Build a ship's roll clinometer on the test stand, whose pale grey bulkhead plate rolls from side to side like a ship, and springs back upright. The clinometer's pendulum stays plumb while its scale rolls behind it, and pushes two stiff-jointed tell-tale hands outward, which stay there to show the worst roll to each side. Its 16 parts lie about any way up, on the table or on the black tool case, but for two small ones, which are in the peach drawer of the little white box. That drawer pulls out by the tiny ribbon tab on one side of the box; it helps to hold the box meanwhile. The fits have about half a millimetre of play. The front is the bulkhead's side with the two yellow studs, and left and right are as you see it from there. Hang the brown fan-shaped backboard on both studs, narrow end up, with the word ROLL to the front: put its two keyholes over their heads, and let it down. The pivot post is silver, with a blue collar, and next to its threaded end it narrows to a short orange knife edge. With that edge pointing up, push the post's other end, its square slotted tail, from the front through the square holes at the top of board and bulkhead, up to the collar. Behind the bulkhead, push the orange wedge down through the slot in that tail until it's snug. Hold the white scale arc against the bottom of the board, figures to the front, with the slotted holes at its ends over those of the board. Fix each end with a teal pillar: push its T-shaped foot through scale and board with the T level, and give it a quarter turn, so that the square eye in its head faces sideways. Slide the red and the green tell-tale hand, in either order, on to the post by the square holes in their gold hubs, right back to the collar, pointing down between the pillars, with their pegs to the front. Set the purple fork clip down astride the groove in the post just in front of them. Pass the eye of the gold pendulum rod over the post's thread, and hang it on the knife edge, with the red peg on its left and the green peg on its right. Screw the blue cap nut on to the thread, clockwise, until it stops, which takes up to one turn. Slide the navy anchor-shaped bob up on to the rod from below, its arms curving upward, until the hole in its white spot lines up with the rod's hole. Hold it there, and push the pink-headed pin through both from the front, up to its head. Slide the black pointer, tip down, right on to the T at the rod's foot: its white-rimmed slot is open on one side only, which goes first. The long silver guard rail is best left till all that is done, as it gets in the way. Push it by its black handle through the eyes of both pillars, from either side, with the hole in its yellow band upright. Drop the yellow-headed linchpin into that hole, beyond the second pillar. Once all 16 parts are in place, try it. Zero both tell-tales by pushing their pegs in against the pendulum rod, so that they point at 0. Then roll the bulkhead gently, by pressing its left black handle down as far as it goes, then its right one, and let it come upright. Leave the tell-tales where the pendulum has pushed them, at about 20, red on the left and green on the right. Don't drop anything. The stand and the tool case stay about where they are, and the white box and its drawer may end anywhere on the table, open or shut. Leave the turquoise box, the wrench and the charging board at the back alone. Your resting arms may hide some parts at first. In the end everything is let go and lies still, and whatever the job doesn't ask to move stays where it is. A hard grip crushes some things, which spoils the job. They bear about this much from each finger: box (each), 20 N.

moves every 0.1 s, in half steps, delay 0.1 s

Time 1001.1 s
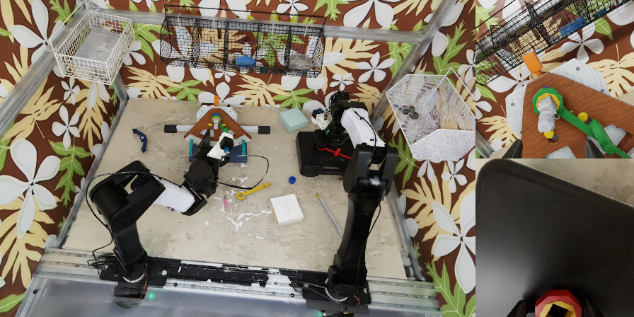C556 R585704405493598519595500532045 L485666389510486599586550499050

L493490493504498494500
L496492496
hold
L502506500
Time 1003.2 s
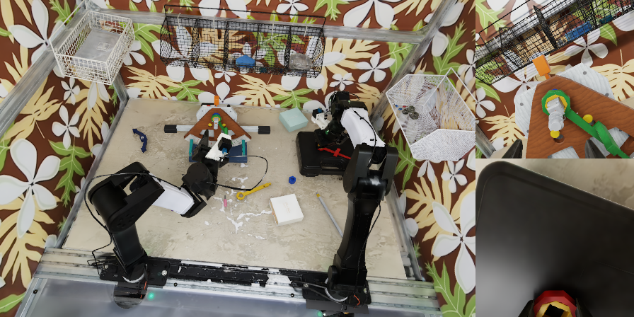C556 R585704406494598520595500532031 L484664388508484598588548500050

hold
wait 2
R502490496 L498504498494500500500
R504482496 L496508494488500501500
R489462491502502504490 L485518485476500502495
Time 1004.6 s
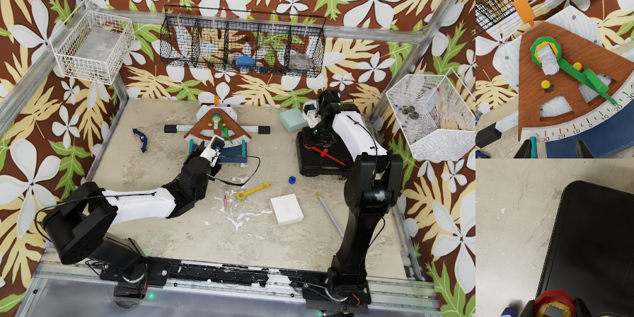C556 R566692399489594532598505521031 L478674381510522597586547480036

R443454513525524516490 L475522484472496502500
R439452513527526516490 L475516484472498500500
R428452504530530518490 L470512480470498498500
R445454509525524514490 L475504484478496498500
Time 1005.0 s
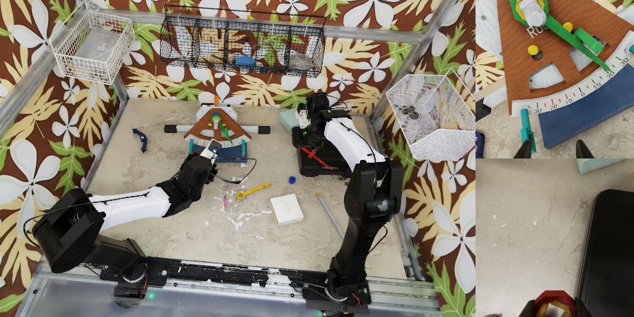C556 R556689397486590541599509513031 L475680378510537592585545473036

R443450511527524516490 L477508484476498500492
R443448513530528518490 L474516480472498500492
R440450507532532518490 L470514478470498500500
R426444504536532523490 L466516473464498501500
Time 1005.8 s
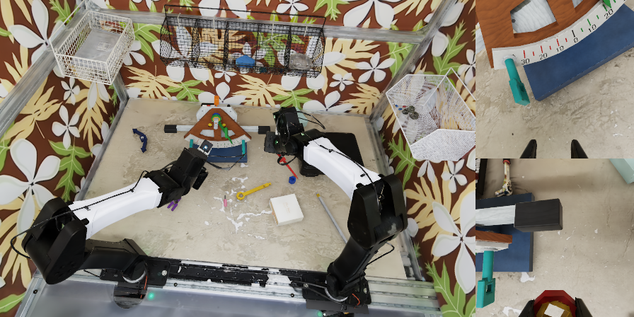C556 R532682392482576562597524499031 L468689371508567574584536459029

R449446514545538534490 L461526463452500502500
R435440509549536538490 L461532459450500502500
R435434513552538542490 L462542453446502504500
R443428517554540544490 L462548449442504505500
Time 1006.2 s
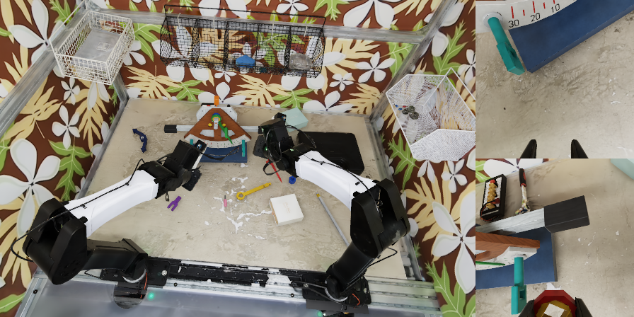C556 R522681389482564575593536491031 L462694367507583556585525453029

R447424516554542546490 L462544449442504505500
R447426512554542546490 L462540449444506505500
R447430510552542546490 L464538447444508505500
R447442510550542544490 L464538447444508505500
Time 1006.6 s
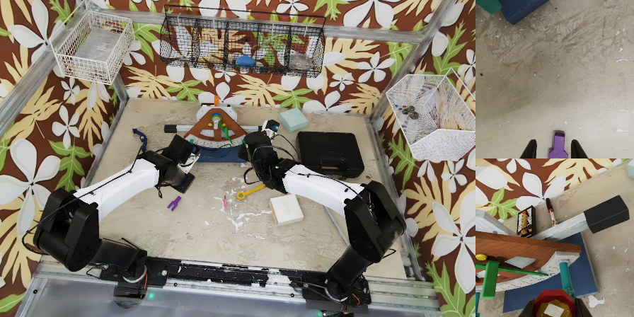C556 R511674388484542589583554489031 L456702361505595530585512449029

R450458508546542542490 L470530452452508504500
R452464504544542543490 L475520458460508503500
R454460500544542543490 L485506469474508502500
R452452500546542544490 L490496481486508501500
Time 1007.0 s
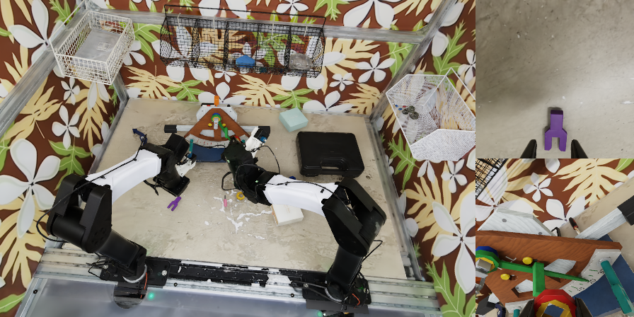C556 R500673386492524597573568489031 L452707356504600509585502447029

R450440500548540546490 L495492488494506500500
R456438500546538546490 L493492493496506500500
R474446500535530537490 L494492495
R482456499531528532490 L494492495
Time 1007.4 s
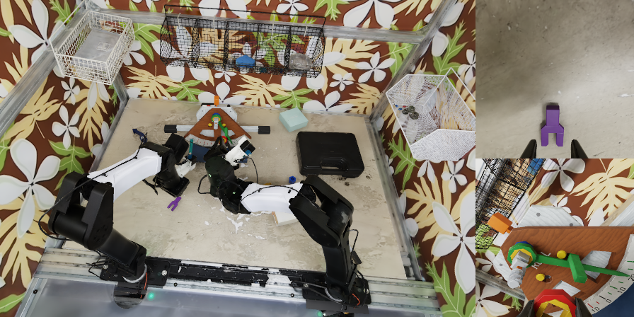C556 R490668385503504600559581495031 L452707355505600506584500446029

R486462501526526528490 L496492496
R480474502522522524490 L496494498
R486486499515516515490 L498496500
R495490506511512509490
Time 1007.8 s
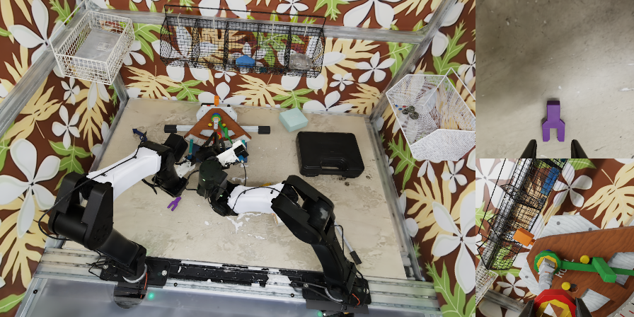C556 R487664385512494599549587499031 L451707354504600505583500445029

R501492514507510507490
R500494522506508505490
R498500524504506504490
R496506524
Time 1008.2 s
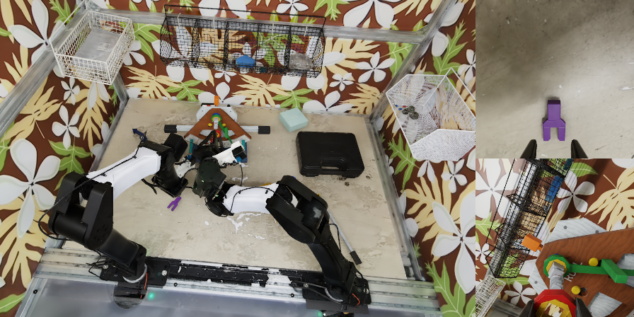C556 R486662385516491598545589501031 L451707354504600505583500444029

R500510526
R500510522
R497510518
R495512514
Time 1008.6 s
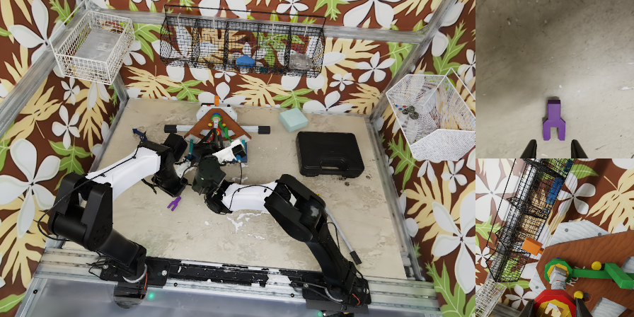C556 R487662387517490598544590501031 L451706355504600506583500444029

R495512512
R495512512
R495512512
R497510510
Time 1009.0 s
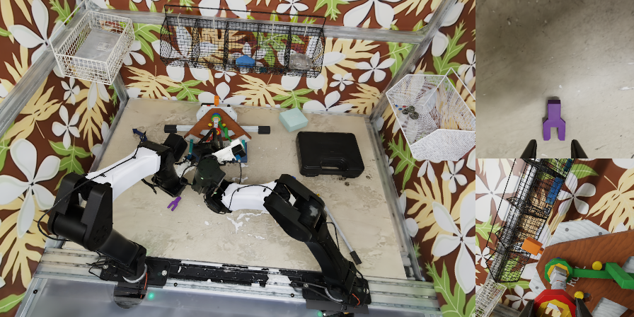C556 R486663388517490598544590501031 L451706355504600506583500444029

R501506508
hold
R498496502
hold
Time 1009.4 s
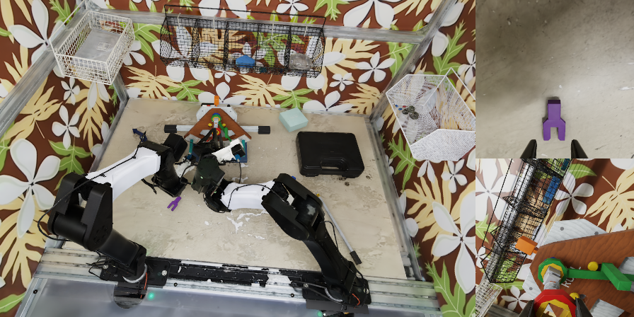C556 R486663389518491598545589500031 L451706355504600506583500444029

hold
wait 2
R500502502
R500500504
R503500508
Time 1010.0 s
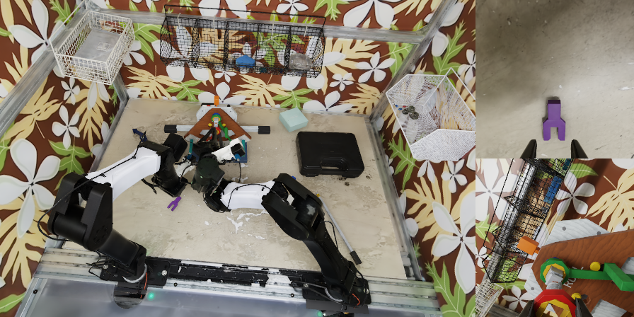C556 R486663389517490598545589501031 L451706355504600506583500444029

R503500510
R503500508
R500500506
hold
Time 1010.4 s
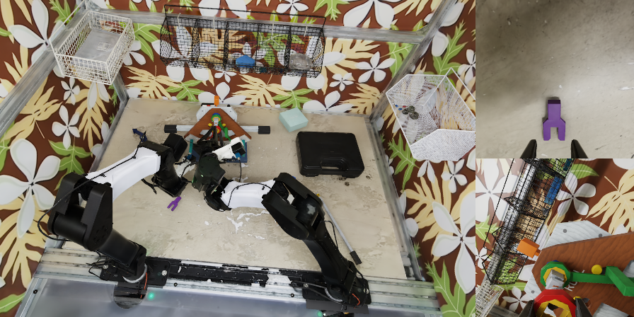C556 R487663390518490598545589501031 L451706355504600506583500444029

hold
hold
hold
hold
hold
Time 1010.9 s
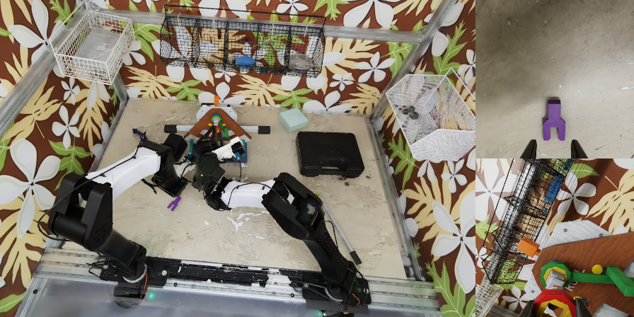C556 R486663390517490598546589501031 L451706355504600506583500444029

hold
hold
hold
R502500500
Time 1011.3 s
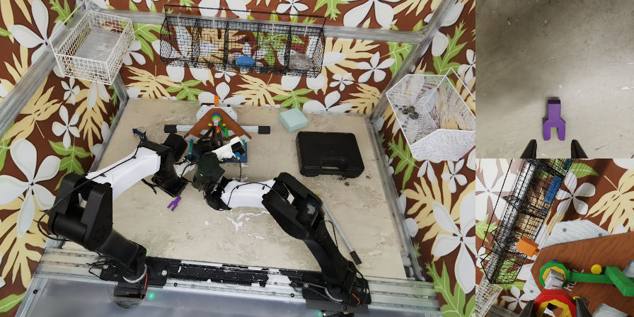C556 R486663390517490598546589501031 L451706355504600506583500444029

hold
hold
R502500502
hold
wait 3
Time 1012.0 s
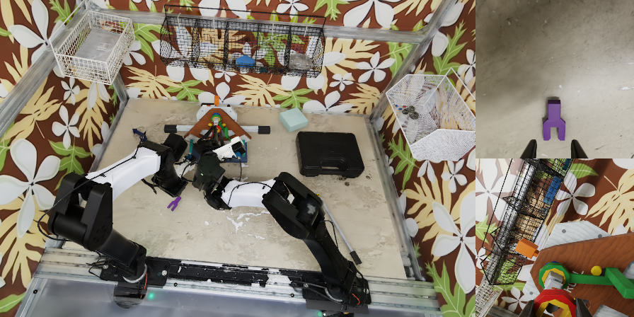C556 R487663391517490598545589501031 L451706355504600506583500444029

hold
R500500502
R500500504
R500500506
R501500508
R499500510
R499500512
R499500510
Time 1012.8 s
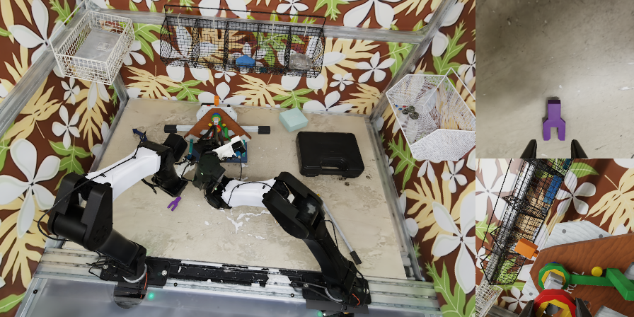C556 R487663392517490598545589501031 L451706355504600506583500444029

R498500506
hold
hold
hold
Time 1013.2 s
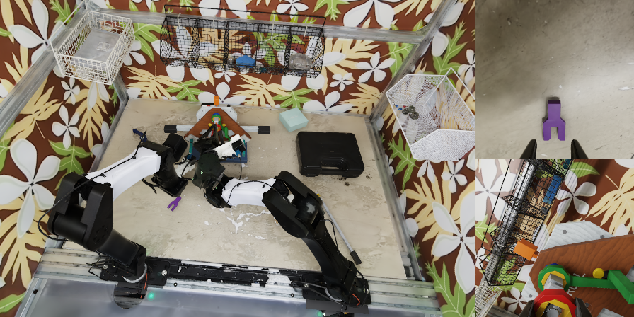C556 R487663392517490598545589501031 L451706355504600506583500444029

hold
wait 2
R502500504
R501500510
R501500514
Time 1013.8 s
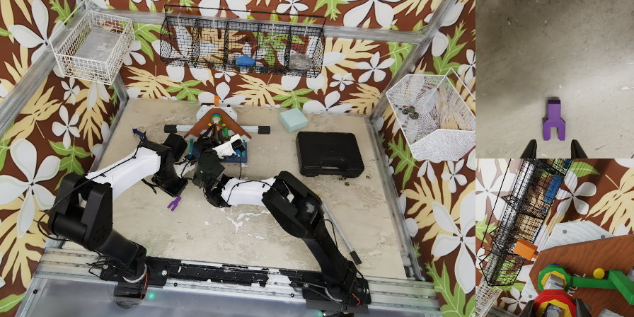C556 R487663393517490598545589501031 L451706355504600506583500444029

R501500514
R501500510
R500500506
hold
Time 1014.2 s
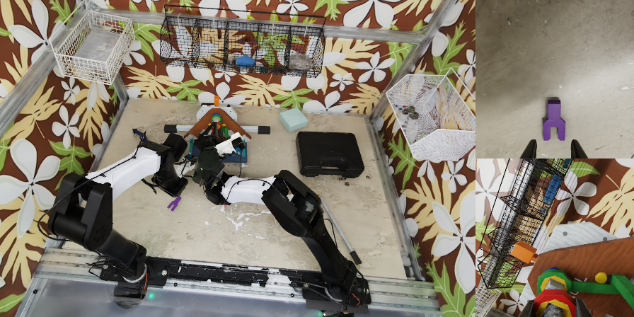C556 R487663395517490598545589501031 L451706355504600506583500444029

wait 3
R500500504
R501500508
R501500510
R501500510
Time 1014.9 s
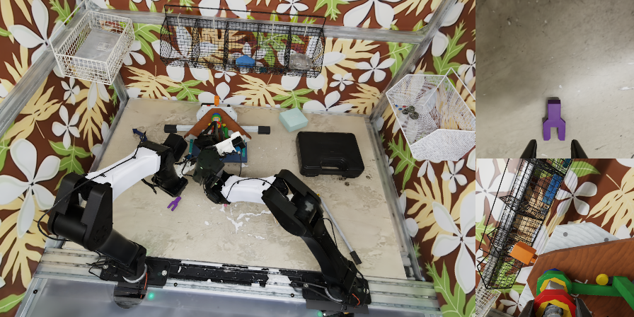C556 R487663396517490598545589501031 L451706355504600506583500444029

R501500510
R499500510
R498498506
R500500504
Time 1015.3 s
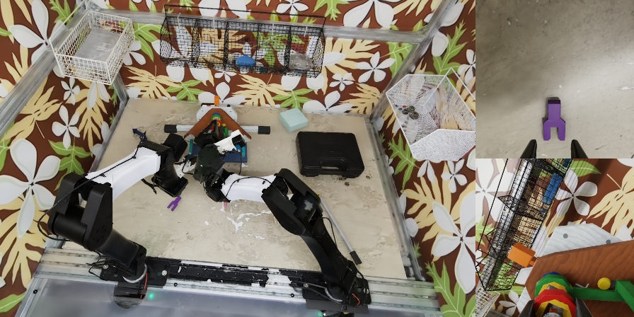C556 R487663397517490598545589501031 L451706355504600506583500444029

hold
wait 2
R500500504
R501500510
R501500512
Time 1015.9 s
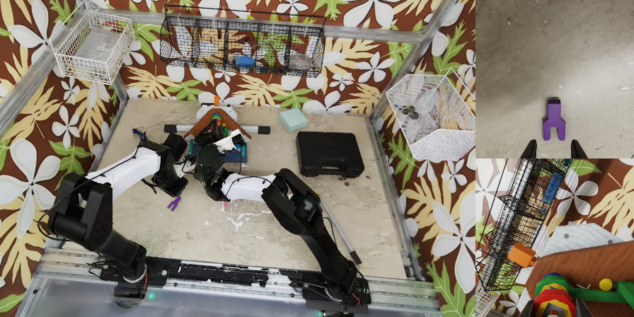C556 R487663398517490598545589501031 L451706355504600506583500444029

R501500514
R501500508
R500500504
hold
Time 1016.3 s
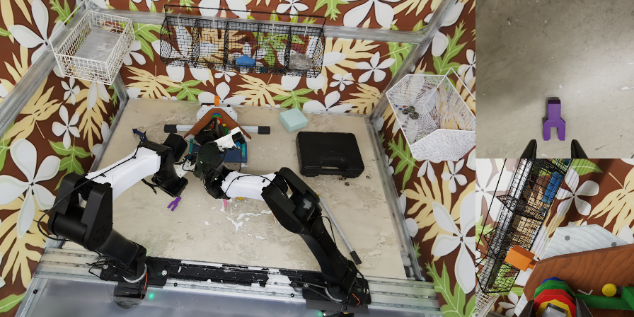C556 R487663400517490598545589501031 L451706355504600506583500444029

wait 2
R500500504
R500500506
R501500508
R501500508
R500500506
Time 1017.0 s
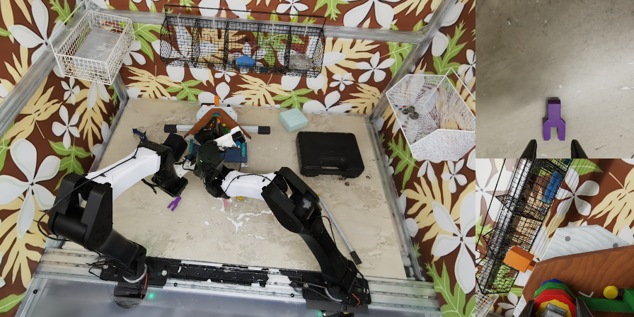C556 R487663401517491598545589501031 L451706355504600506583500444029

hold
hold
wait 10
R502500502500500500520 L500506500
R502500502500500500520 L500512500
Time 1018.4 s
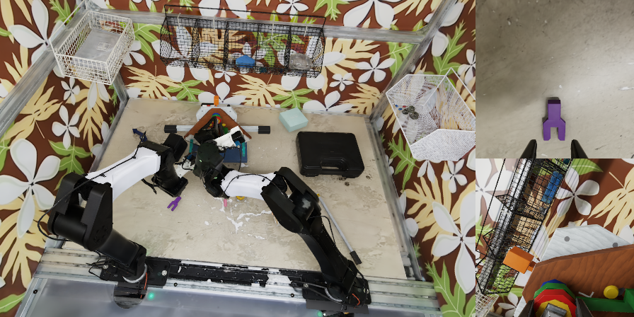C556 R486663401517491598545589501032 L451706354504600505583500444029

R502500502500500500518 L502530500
R498502494 L504542504
R493504491 L506550505
R493502493 L507550509
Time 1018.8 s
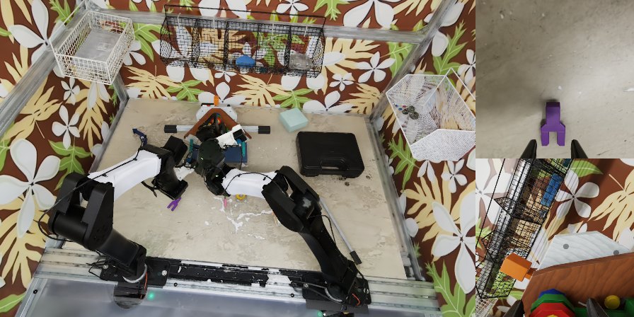C556 R488663402518490598545589500050 L451711353504600505583499445029

R491504485 L507546511
R488504479 L507540511
R489506465 L507530511
R488508449 L505522510
